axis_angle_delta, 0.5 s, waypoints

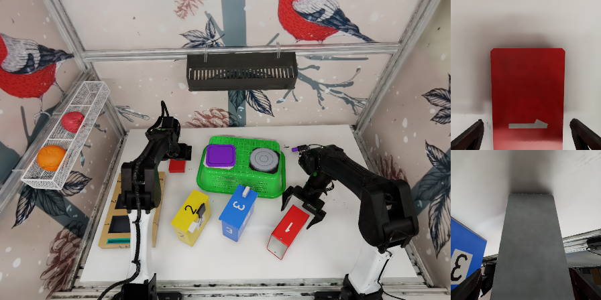R 240 -169 105, -41 38 -83, -65 -76 -3, 90. L 562 278 26, 35 0 -94, -1 -100 0, 90. Camera -109 48 894, 63 2 -78, 0 -100 -3

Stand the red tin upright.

right position: -2.4 0.3 8.1; rotation: -0.52 -0.85 0.00 25.2; gripper: 9.0
left position: -0.4 0.0 2.2; rotation: -0.04 -1.00 0.04 0.7; gripper: 9.0
